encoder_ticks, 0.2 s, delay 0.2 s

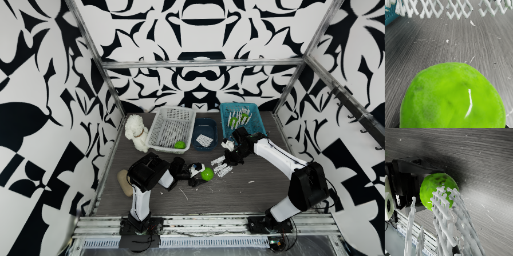R joints 23 91 69 -58 -31 16, 255 -100 130, -7 54 -84, 15 -83 -54, 0. L joints -33 114 29 59 45 20, 243 -3 25, 12 -93 -34, -99 -13 1, 65. Camera -127 63 907, 63 0 -78, -1 -100 0
2310,3087,2837,1383,1690,2230,0,1672,3346,2373,2717,2557,2273,65

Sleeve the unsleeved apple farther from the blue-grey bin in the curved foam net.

2307,3061,2838,1351,1675,2226,0,1667,3345,2372,2718,2554,2271,60
